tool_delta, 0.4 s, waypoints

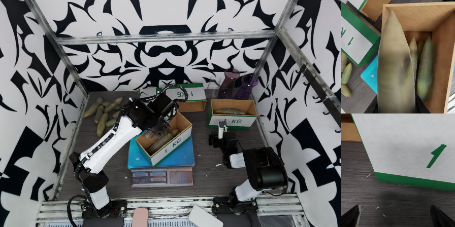R 263 907 489, -4 52 85, 100 -6 8, 91. L -53 672 397, 12 91 39, 69 21 -69, 38. Camera 959, -1 82 57, 100 1 0

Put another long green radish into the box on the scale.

R500500500500500500500 L508502518501504499462
